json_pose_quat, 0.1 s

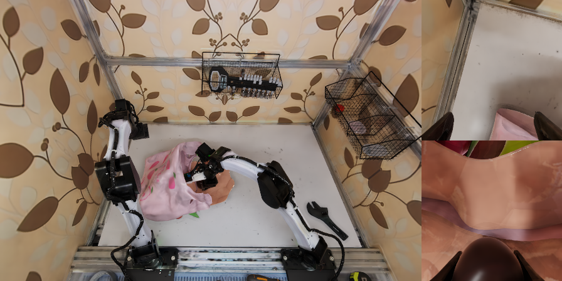R 318 116 28, -6 36 -93, 95 30 6, 55. L 478 429 188, 44 11 -89, 25 -97 0, 86. Camera -140 83 917, 63 -1 -77, 0 -100 1
{"right": {"position": [0.318, 0.116, 0.028], "rotation": [0.132, -0.577, -0.795, -0.133], "gripper": 0.055}, "left": {"position": [0.478, 0.429, 0.188], "rotation": [0.029, -0.965, -0.122, -0.229], "gripper": 0.086}}

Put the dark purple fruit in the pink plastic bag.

{"right": {"position": [0.306, 0.104, 0.060], "rotation": [0.143, -0.588, -0.790, -0.104], "gripper": 0.050}, "left": {"rotation": [0.028, -0.965, -0.121, -0.229]}}
